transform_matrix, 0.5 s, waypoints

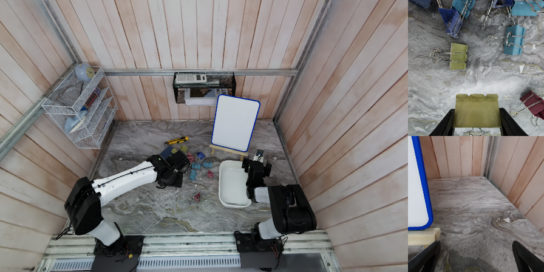R 367 -356 97, 87 -38 -32, -37 -92 10, 95. L 245 78 104, 23 -3 -97, -13 -99 0, 49. Camera -115 -60 895, 63 -1 -78, -2 -100 0
right matrix: 0.333 -0.373 0.866 0.367 -0.035 -0.923 -0.384 -0.356 0.942 0.098 -0.320 0.097; gripper: 0.095
left matrix: 0.965 -0.128 0.230 0.245 -0.125 -0.992 -0.026 0.078 0.231 -0.003 -0.973 0.104; gripper: 0.049

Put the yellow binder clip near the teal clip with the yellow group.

right matrix: 0.471 -0.131 0.873 0.330 0.016 -0.987 -0.158 -0.307 0.882 0.088 -0.462 0.112; gripper: 0.045
left matrix: 0.965 -0.130 0.227 0.202 -0.128 -0.992 -0.024 0.126 0.228 -0.006 -0.974 0.092; gripper: 0.006
